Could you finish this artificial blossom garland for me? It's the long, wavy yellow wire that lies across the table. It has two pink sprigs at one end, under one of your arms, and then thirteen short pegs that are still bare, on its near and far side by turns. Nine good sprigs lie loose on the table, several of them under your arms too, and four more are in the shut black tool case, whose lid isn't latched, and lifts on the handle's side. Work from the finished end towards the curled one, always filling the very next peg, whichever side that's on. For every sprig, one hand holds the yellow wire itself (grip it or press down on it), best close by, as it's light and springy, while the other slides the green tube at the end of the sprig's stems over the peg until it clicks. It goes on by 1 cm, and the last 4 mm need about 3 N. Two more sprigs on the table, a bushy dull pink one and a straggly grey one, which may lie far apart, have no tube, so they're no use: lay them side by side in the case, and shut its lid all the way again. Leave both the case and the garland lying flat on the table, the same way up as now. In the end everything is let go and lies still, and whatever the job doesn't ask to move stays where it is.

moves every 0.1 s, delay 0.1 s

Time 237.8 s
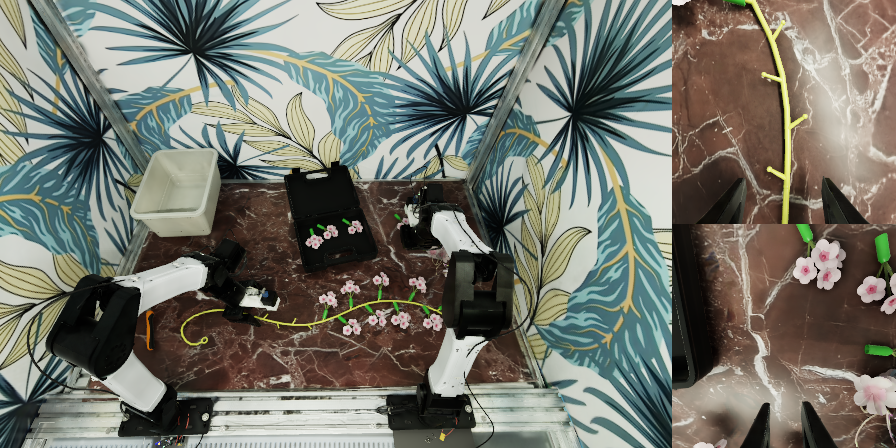C553 R559704384489594531599506516023 L458714332552585488478499402054

R515501524500493500500 L503495499500501496500
R517502522499493500500 L503495499500501496500
R516502522499492500500 L503495499500501496500
R520501531500492499500 L503496499500500497500
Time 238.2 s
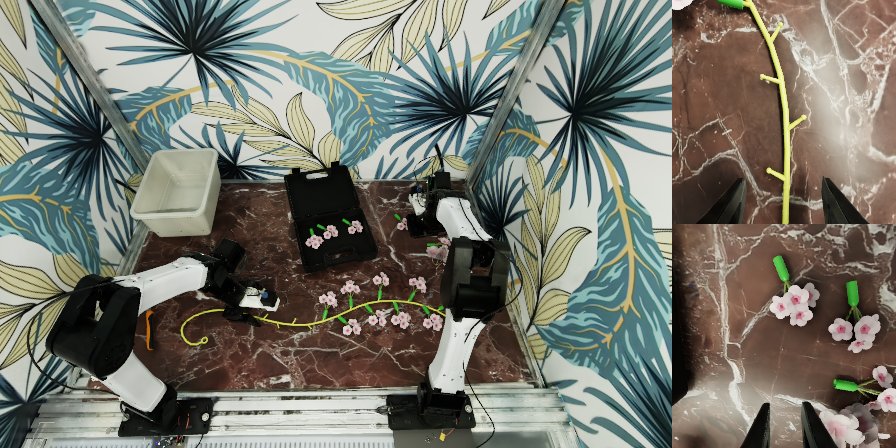C553 R566704396489594532597503523023 L459714332553584488477500403054

R516503523499494500500 L502497499
R515507521499494500500 L501497499
R513510521498493500500 L501497500
R513511526499493500500 L501497501
